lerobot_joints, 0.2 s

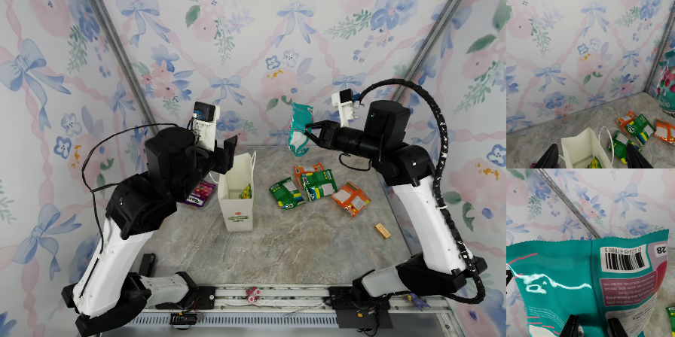R joints 25 85 116 -46 -25 32, 330 -74 497, 61 76 -23, 52 -60 -61, 24. L joints -43 71 115 -55 -21 -4, 266 148 530, 92 -35 -19, -36 -93 -1, 62. Camera -116 78 887, 62 -1 -78, 0 -100 1
{"right_j1.pos": 25.2, "right_j2.pos": 85.2, "right_j3.pos": 116.5, "right_j4.pos": -45.9, "right_j5.pos": -25.5, "right_j6.pos": 31.9, "right_grip.pos": 26, "left_j1.pos": -42.5, "left_j2.pos": 71.5, "left_j3.pos": 114.7, "left_j4.pos": -54.7, "left_j5.pos": -21.1, "left_j6.pos": -3.8, "left_grip.pos": 67}

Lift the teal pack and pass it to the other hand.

{"right_j1.pos": 33.2, "right_j2.pos": 92.1, "right_j3.pos": 111.8, "right_j4.pos": -18.5, "right_j5.pos": -28.3, "right_j6.pos": 42.7, "right_grip.pos": 23, "left_j1.pos": -42.5, "left_j2.pos": 71.5, "left_j3.pos": 114.7, "left_j4.pos": -54.7, "left_j5.pos": -21.0, "left_j6.pos": -3.8, "left_grip.pos": 67}
